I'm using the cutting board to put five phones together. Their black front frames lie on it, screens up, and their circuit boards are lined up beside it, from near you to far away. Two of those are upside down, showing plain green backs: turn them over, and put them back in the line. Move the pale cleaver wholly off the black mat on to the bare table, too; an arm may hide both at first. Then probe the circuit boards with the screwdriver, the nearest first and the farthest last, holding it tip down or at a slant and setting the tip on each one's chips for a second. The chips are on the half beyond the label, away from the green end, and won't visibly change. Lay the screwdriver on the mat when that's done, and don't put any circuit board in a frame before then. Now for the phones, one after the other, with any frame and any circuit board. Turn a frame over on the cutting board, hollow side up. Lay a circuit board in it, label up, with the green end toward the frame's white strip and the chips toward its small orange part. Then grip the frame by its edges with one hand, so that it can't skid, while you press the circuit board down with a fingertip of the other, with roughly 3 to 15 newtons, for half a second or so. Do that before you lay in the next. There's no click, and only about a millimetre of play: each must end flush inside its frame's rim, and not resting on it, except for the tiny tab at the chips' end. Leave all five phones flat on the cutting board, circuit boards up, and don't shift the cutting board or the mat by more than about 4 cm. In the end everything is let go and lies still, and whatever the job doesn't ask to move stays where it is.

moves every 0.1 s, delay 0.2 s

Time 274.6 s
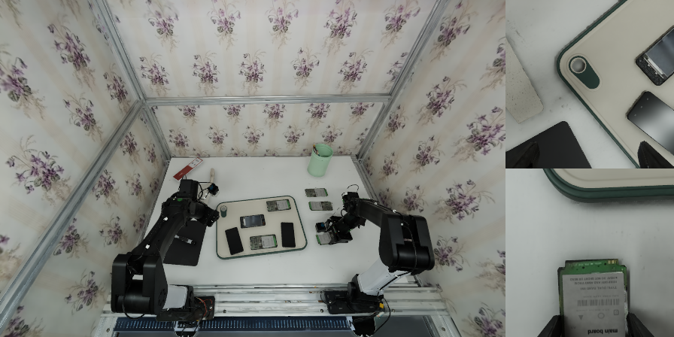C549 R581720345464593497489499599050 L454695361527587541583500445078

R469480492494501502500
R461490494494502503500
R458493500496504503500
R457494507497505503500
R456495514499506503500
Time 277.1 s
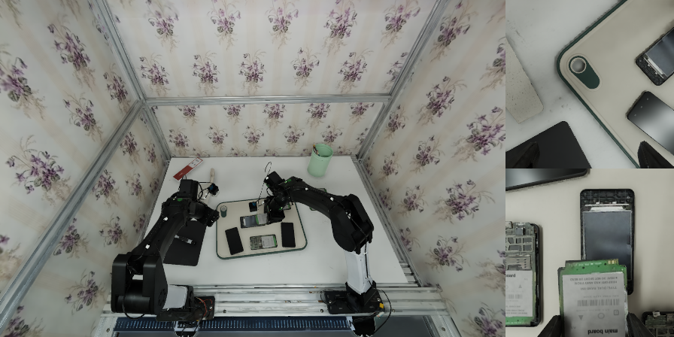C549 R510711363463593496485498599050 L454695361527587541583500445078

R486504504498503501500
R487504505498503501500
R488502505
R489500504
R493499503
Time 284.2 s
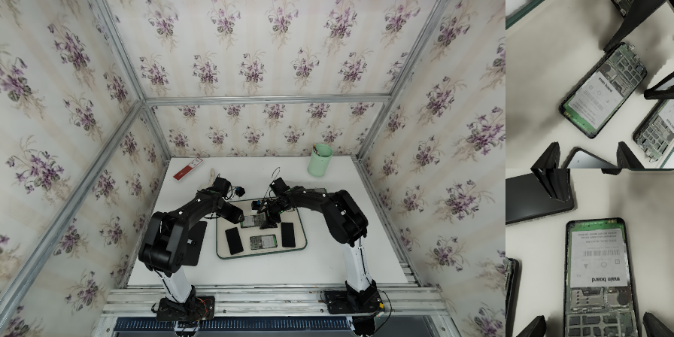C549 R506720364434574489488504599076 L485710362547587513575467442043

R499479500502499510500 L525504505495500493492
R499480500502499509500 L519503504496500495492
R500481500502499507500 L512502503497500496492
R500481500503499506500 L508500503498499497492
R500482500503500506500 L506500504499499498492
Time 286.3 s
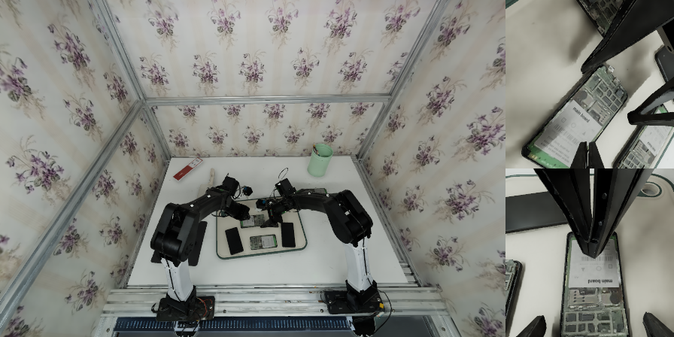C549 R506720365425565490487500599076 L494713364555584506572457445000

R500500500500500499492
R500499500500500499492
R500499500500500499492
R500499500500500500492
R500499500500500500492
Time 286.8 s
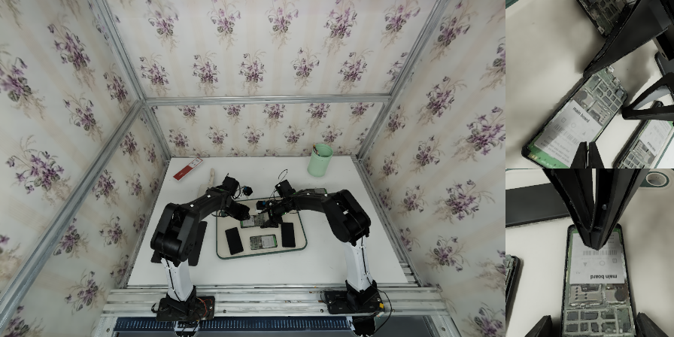C549 R507721365425565489487501599063 L494713364555584506572457445000

R500500500500500499492
R500500500500500500492
R500499500500500500495
R500499501500500500495
R500500500500500500506
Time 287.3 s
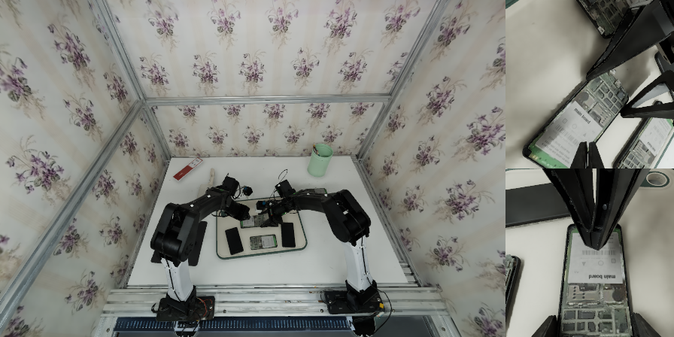C549 R507721365425565489487501599057 L494713364555584506572457445000

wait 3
L500505500
L501510500
L501515499
L501517497
L500518495
L499518493
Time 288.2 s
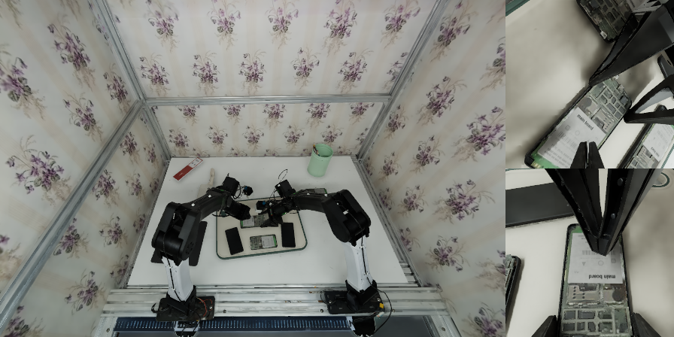C549 R507721365425565489487501599057 L495715366555583507571458444000

L498516493
L498515492
L497515491
L497515490
L496513491
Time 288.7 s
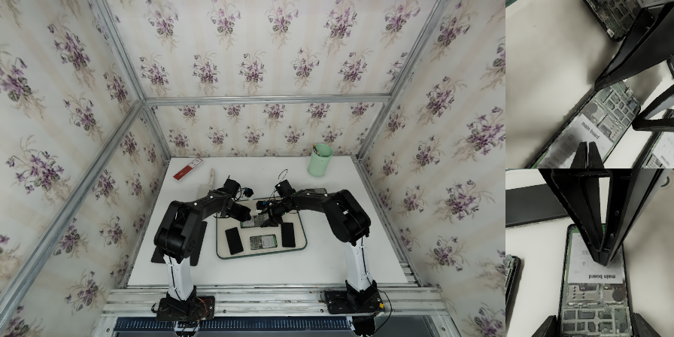C549 R507721365425565489487501599057 L495718365555583508571458444000

L497511492
L497508493
L497508492
L497509492
L497509492
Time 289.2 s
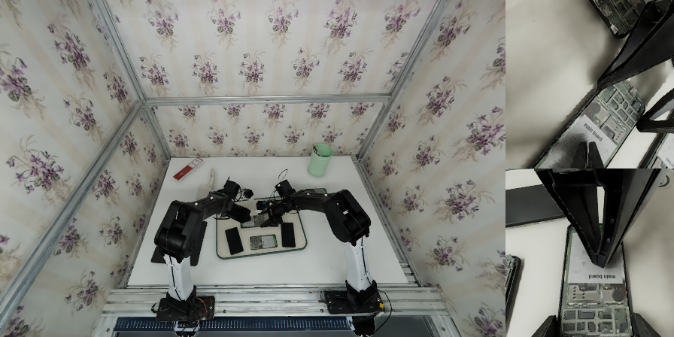C549 R507721365425565489487501599057 L495719365555583508571458444000

L497507493
L497507493
L496507493497500502500
L496507493497500502500
L496506493497500503500
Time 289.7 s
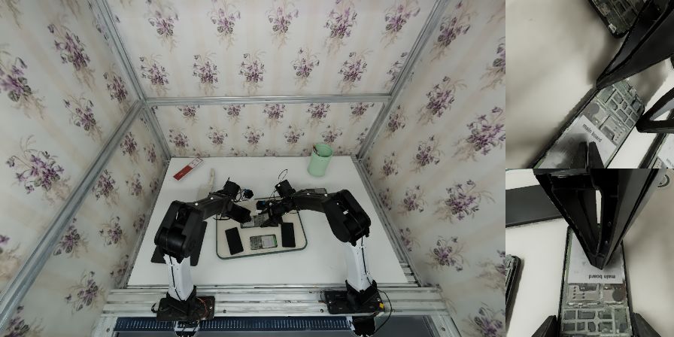C549 R507721365425565489487501599057 L495720365557582508571457444000

L496506493497500503500
L495506493497500503500
L495506493497499503500
L495506493497500503500
L496506494497500503500
L496506495498500503500
L496506495498500503500
L496506495497499503500
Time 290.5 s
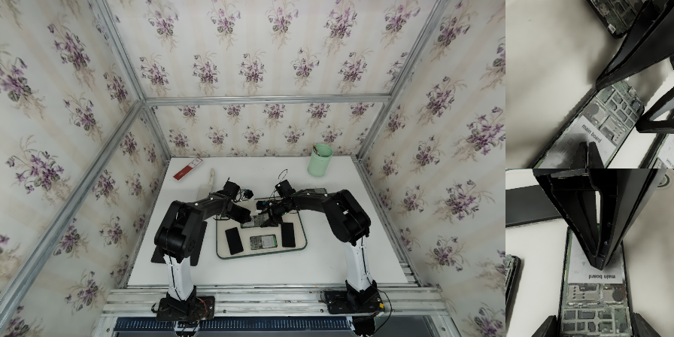C549 R507721365425565489487501599057 L496720365557582508570457444000

L496506494497500503500
L496506495497500503500
L496505495498500503500
L496506495498500503500
L496506494497499503500
L496506494497500503500
L496492495498500503500
L496478495498500503500
L492469494497499503500
L490462497
R500500500500500500519 L491457504503500500500
R500500500500500500519 L492455510507500498500
R500495500500500500513 L494462513508501498500
R500490500 L496470513508500497500
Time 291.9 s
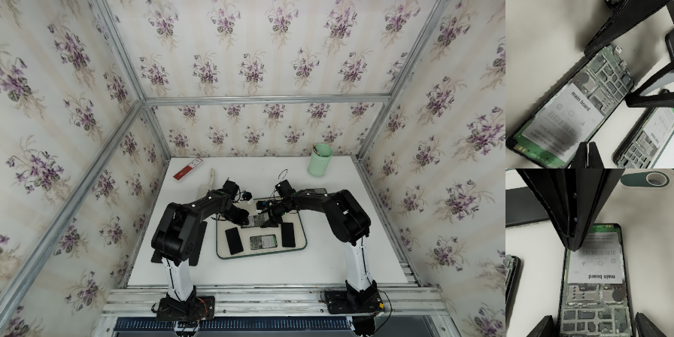C549 R507721365425565489487501599069 L493716359553585500573455448000

R500475500 L500474514508501497500
R500460500 L501476514509501497500
R500454501 L502475515509501497500
R509452499502504501500 L510471514508498500540
R520457496502507502500 L517468512507495502540
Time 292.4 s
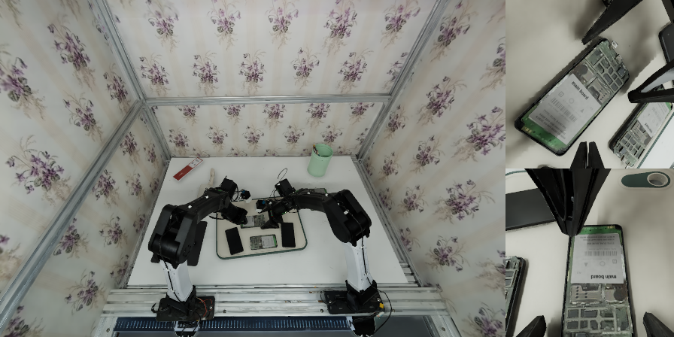C549 R507718365426566488487503599076 L491713358552585499573455448000

R534467491501511501500 L526472506503492506540
R542474490500513501500 L532481497499489509539
R543477491501514502500 L534486495497487511531
R528481497502510502500 L520492498497487509512
R527480498503510502500 L518497500497486510500
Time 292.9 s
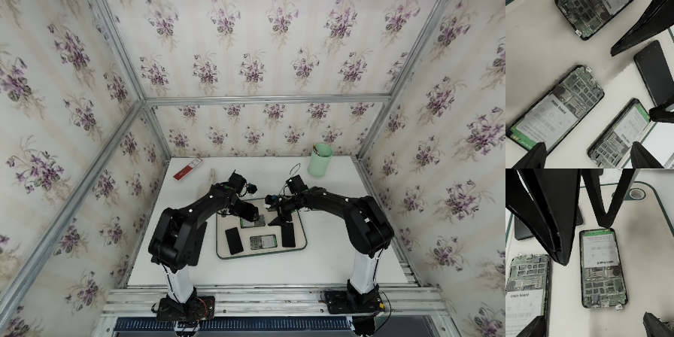C549 R517706362424564496497502600076 L500704360548587506577461449072

R529480497503511502500 L520503499495485512500
R539480492503513503500 L526504498494484514500
R530480495503511502500 L523505497495487511500
R529480496504511503500 L521507495495486511500
R531481494503511503500 L519509496495484513500
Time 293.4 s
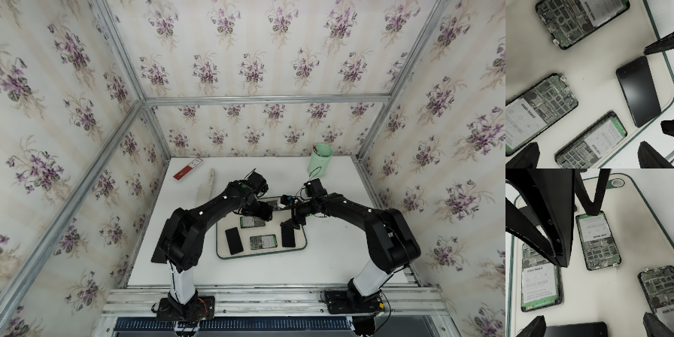C549 R532700359423563510514501599076 L513700358536593509586470459078

R539482490501513503500 L525509497495483514500
R530482493502510502500 L521509496497487511500
R528482490501509503500 L519510493496486512500
R530485487499509503500 L518511494495485513500
R538484484498511503500 L525510497496484515500
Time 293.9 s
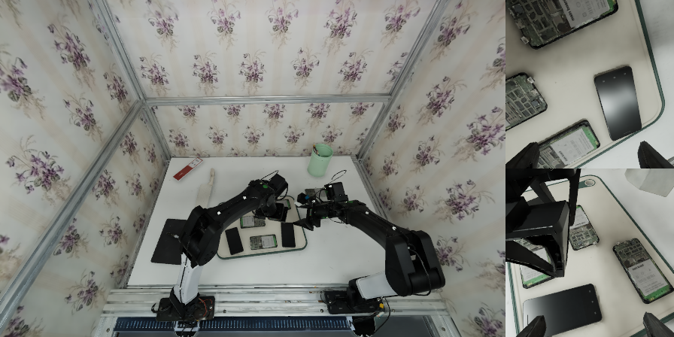C549 R545695358424560524528497596076 L523701354525597508593479471078

R529486487499508503500 L517512496496487513500
R527486484500507503500 L514517490495487513500
R529488482499507503500 L510521490495487514500
R536486481500510503500 L515523492496486514500
R526487484500507503500 L510522495497489513500
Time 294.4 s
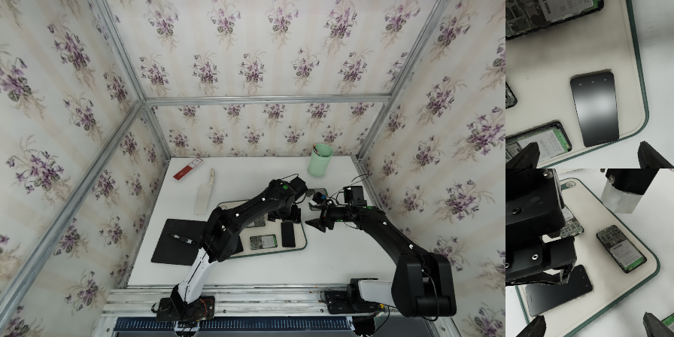C549 R559690355427558536544499590076 L534702354513599507598488485078

R521489483500505503500 L503522492497491511500
R518491484499504503500 L496519493497493510500
R520491485500504503500 L494517496498494508500
R517489486501503502500 L498517499500496506500
R512489487501502502500 L497518499500496506500
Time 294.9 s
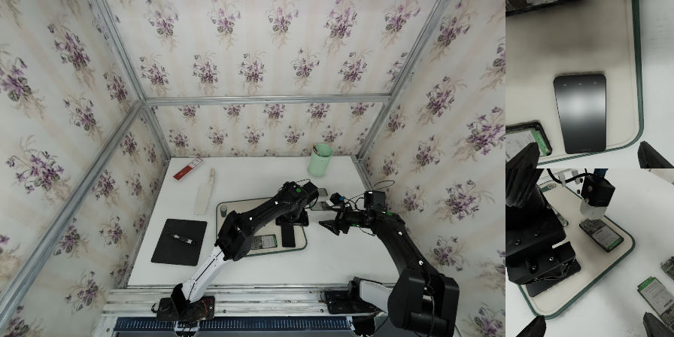C549 R571687352431557545555500583076 L539707352506600505600495492078

R508488490 L498517500500497505500
R506487492503500501500 L498517499500497505500
R505486494503500501500 L498515499500498505500
R505487494503500501500 L498514499500498505500
R505486495503500501500 L498513499500498505500
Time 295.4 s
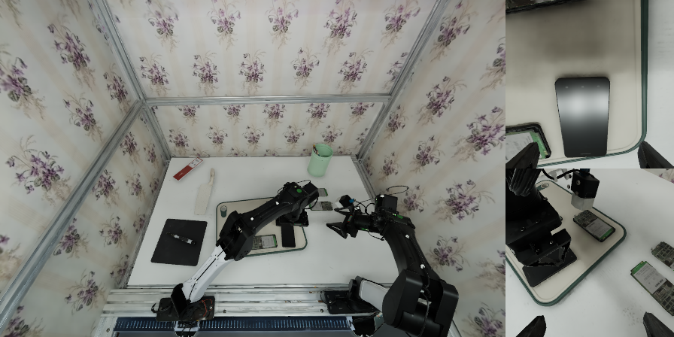C549 R577686349433556549560503580076 L538708352504600505600496495078

R505486495504501501500 L499513499500498504500
R502487496504500501500 L499510499500499504500
R500488496503499501500 L499505499
R497490497503498501500
R497490498503498501500
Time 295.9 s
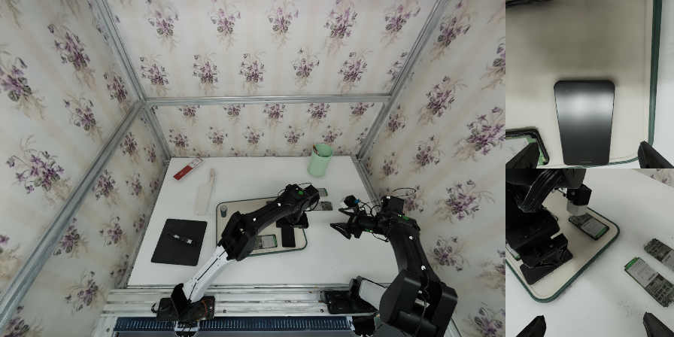C549 R580685349434556551562502578076 L538712352501600504600500496078

R498490498503499500500 L499498501
R498490498
R498491498
R499494499
R499498499
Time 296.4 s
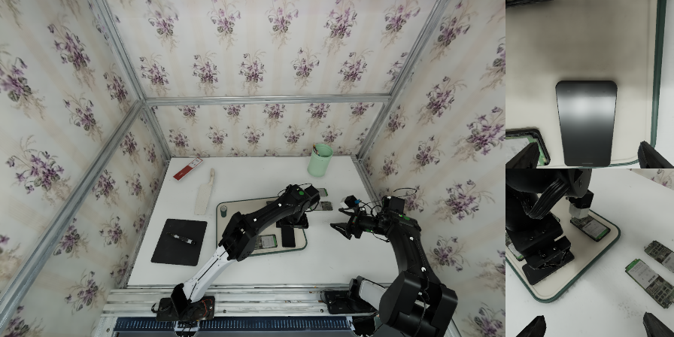C549 R579683348434555551562501579076 L538712352500600505600501497078

hold
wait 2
L500507500
L500514499
L499519499
L500518500
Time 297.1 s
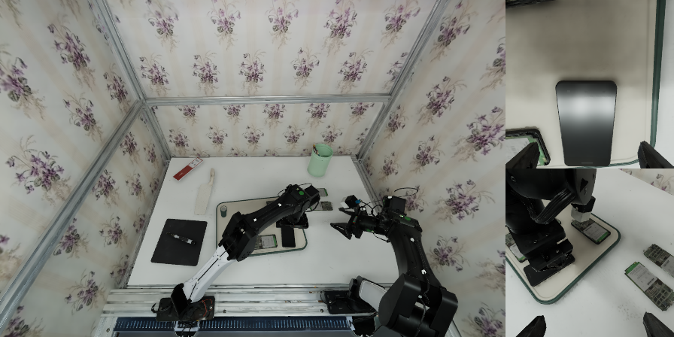C549 R579682348434554552561500579076 L538713352499600505600501497078

L503510502502501497500
L505505503503501496500
L504502503503501496500
L505498503503500496500
L504500503502500496500
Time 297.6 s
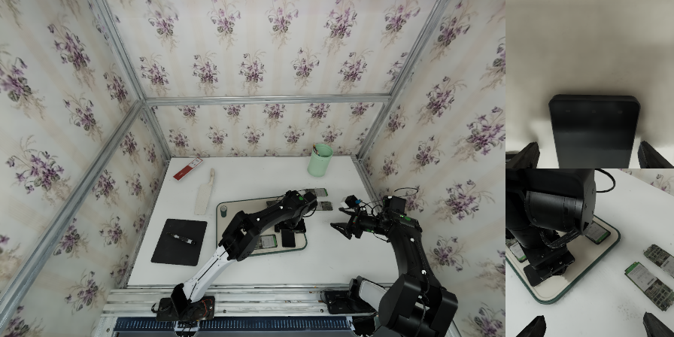C549 R579682348434554552561500579076 L537721351497600503600503497078

L503503502502500497500
L501502501
L501503500
L500503500
L500503500
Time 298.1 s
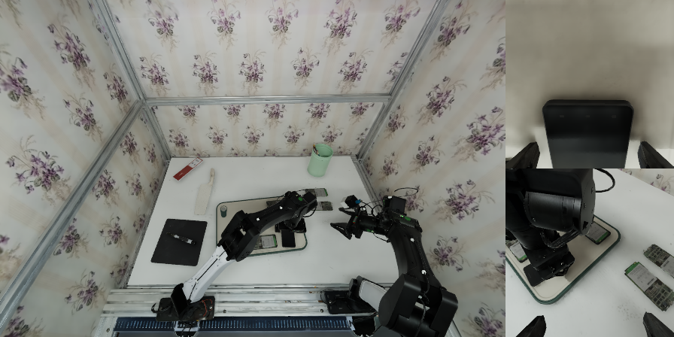C549 R579682348434554552561500579076 L537722352499600504600501497078

L499503499
L499503499
L499503499
L500502500
L500502500
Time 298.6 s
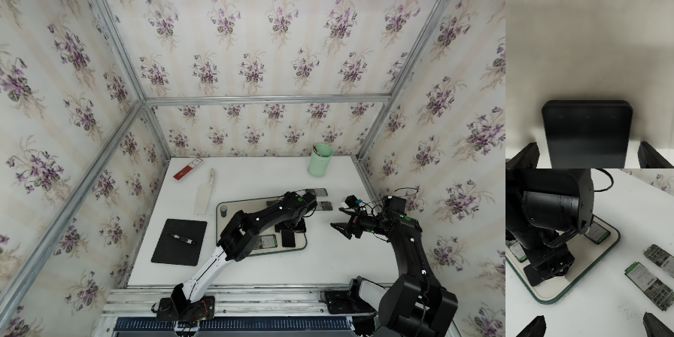C549 R579682348434554552561500579076 L538722352500600505600500497078

L499502499499500500495
L499502499499500501495
L499502499499501501492
L499502499499501501492
L500502500500500500492
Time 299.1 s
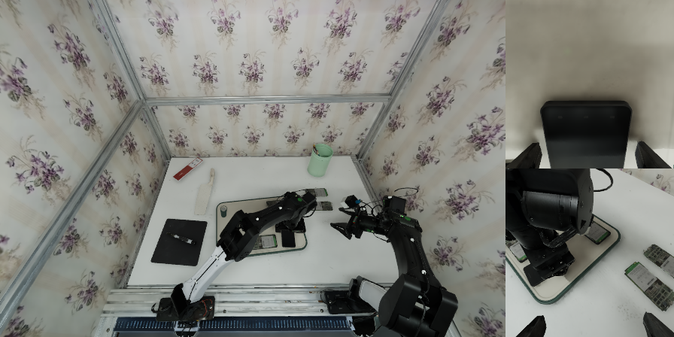C549 R579682348434554552561500579076 L538722352500600505600500497073

L500502499500501500492
L500502499499501500492
L499502499499500501492
L499502499499500501492
L500502499499500500492
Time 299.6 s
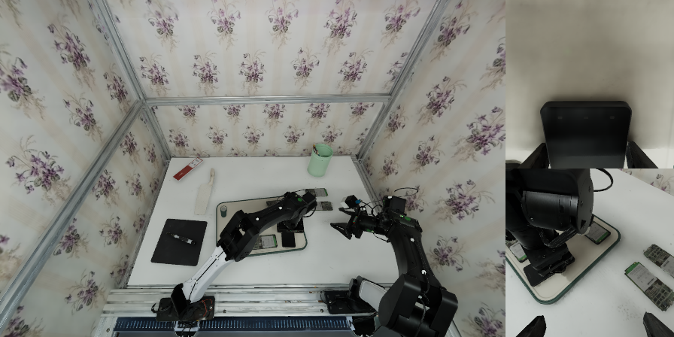C549 R579682348434554552561500579076 L538722352500600505600500496057

L500502499499500500495
L500502499499500500495
L500502499499500500506
L500502499
hold
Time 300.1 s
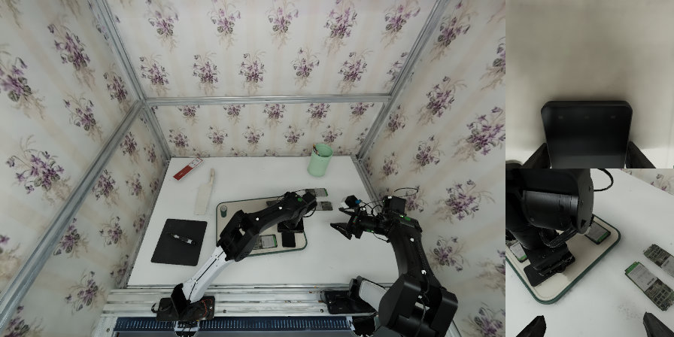C549 R579682348433554552561500579076 L538722352500600505600500496057

hold
L500494499
L500486499
L500472499
L500457500
L500451500
L497450499502501499500
L493457496501501500500
L489468495504504497500
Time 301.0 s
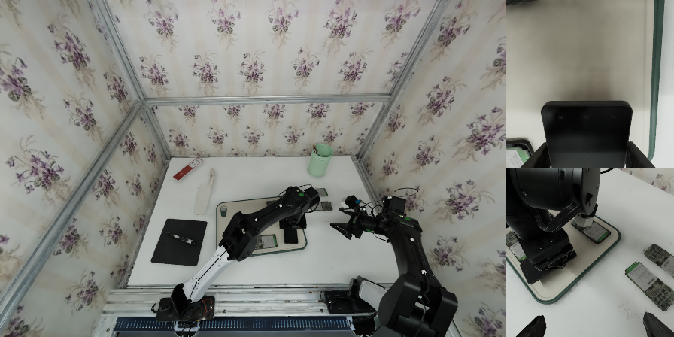C549 R579682348433554552561500579076 L540713353502600505600498496057

L489474496507507493500
L489473497512510487500
L501458506519512477500
L509450513523514471500
L512449517525514469500
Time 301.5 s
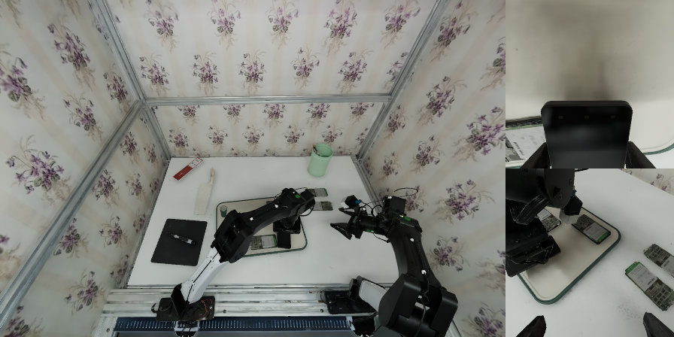C549 R579682348433554552561500579076 L531712346498600503599502489057

R497500500500499501500 L511454518524514470500
R494500500500498502500 L510458517524515471500
R481500498500494506500 L510458516524515471500
R468500497500490510500 L510455515524515471500
R456499496501486514500 L512452515524515471500
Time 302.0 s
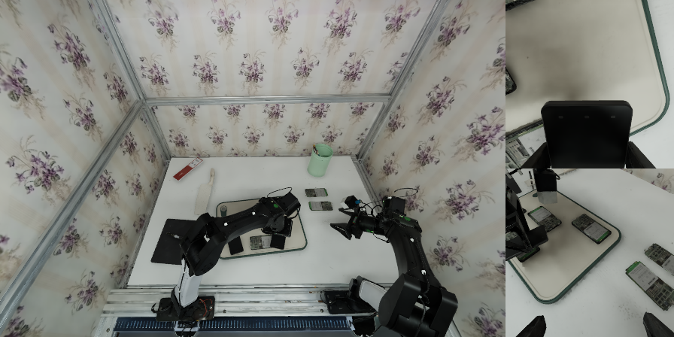C549 R579683348433554551561501579076 L527707345523596518594482471057

R453496498502486517500 L512450515523514472500
R460493501503488515500 L513452514521512475500
R460491502503488516500 L512453512520512476500
R458490503503488517500 L510454511521512475500
R461492502502488516500 L508455510519511477500
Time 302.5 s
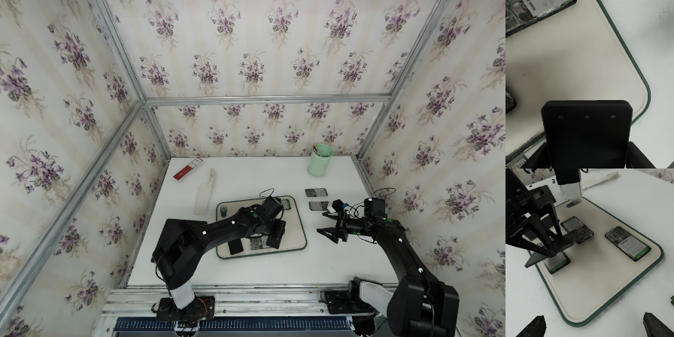C549 R563686345419546537546510588076 L524703345546585526583469454057

R461491502502488516500 L507453509520511476500
R459489504503488517500 L509449510521512475500
R462489503504488516500 L508451508520511477500
R461489503504488516500 L508450508521511477500
R459486504505487517500 L507449506522512476500
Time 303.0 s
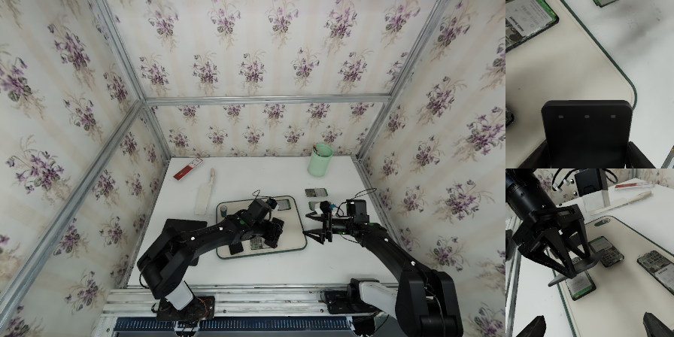C549 R546688342407530521528519594076 L521701345564572528570461440057

R461485503505488516500 L506451505521512477500
R460484502506487517500 L504449505522513476500
R461480503508488517500 L505447505523513475500
R466481501508489515500 L505448504522512477500
R473479500509491514500 L504446502523513476500
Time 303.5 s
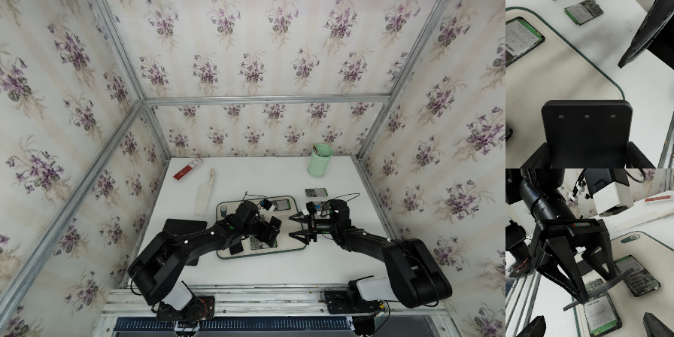C549 R531689342401515506510526596076 L520699345578557527556457429057

R478478500510493513500 L502443501525515474500
R484481500509495510500 L499444500527516472500
R490483500508497507500 L497443498528517472500
R495483502508499505500 L498444497529517472500
R497487503506499504500 L499448495527517474500
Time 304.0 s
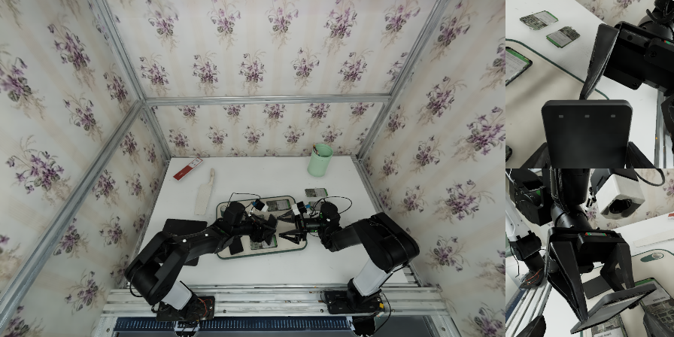C549 R523687342400504499500524597076 L517693345591536523538457418057

R497490503505499503500 L499453494525515478500
R497491502505499503500 L498454493524513480500
R497494502504499502500 L497455493523512481500
R498498501 L495458493521511481500
L495463493518509485500
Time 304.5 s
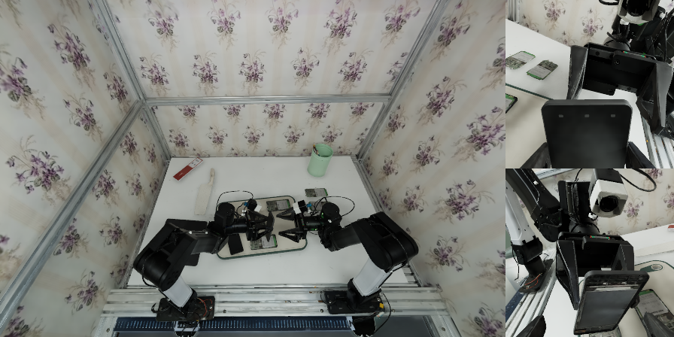C549 R523685342400501498499520598076 L516688345598515514519465408057

L495464493516508487500
L495465492516507488500
L496469494514505490500
L497474496511503492500
L497475496510502493500
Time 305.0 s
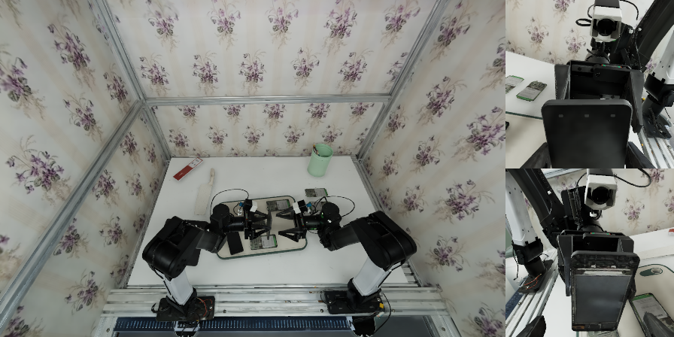C549 R522684342400500498498518598076 L515684344600503506507473404057

L497477497509501494500
L497479497508501495500
L498482498507500496500
L498485498506500497500
L499488498505500498500
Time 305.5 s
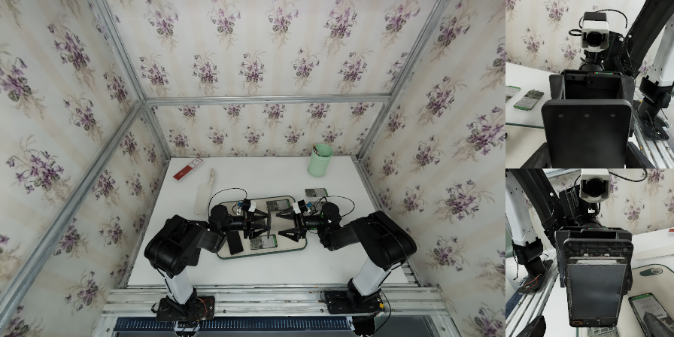C549 R522684342400500498498518598076 L515681343600498504504477403057

L499492499503500499500
L500496500
hold
hold
L500502501
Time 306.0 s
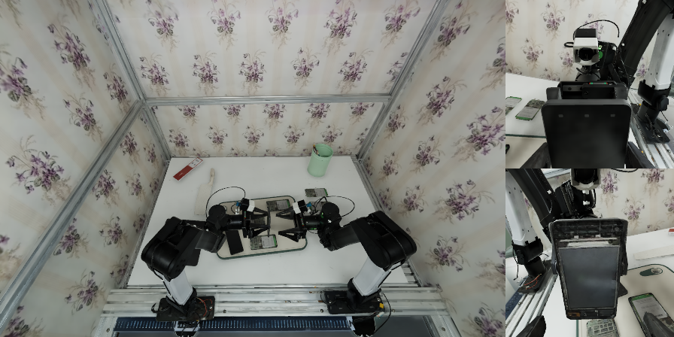C549 R522684342400500498498518598076 L514677343600495504503482402057

L500502501
L500502501
L500502501
hold
hold
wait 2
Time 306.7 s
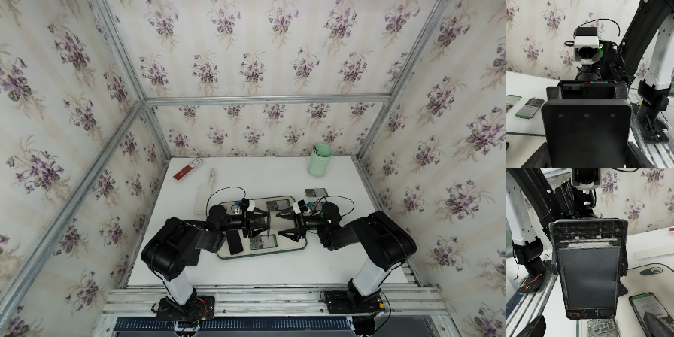C549 R522684342400501498498519598076 L514678343600496504503480402057

hold
R494500499
R489500499
R485501499500501501500
R486501501
R488500503500503502500
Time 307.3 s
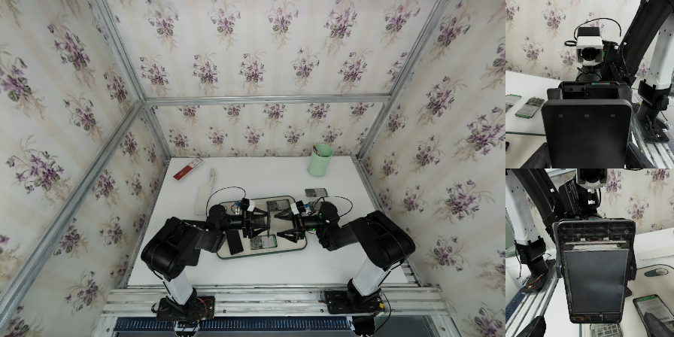C549 R520684341400501495495519598076 L514678343600496504503480402057

R490496504501503502500
R491495505502503503500
R492495504502503502500
R495496504501503502500
R495495503501503502500
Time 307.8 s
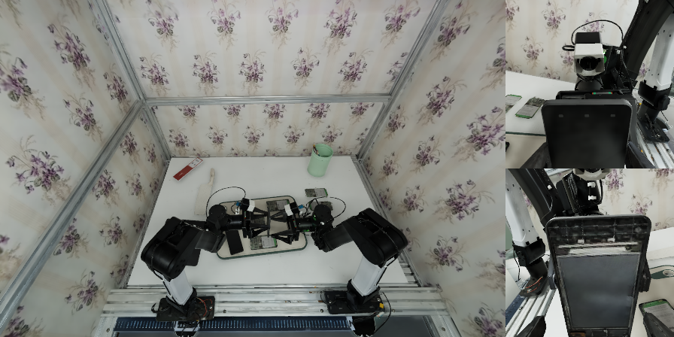C549 R515686340400501495495520598076 L514678343600496504503480402057

R495496503501503502500
R496496503502503502500
R498496504502503502500
R500495504502503502500
R500496504502502502500
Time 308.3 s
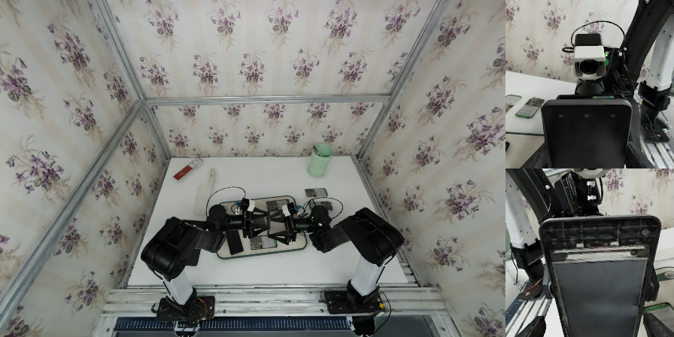C549 R513686340400500496496521598076 L514678343600496504503480402057

R500496503
R501496503
R501496502501502501495
R501497502501501501495
R501498501500501500492
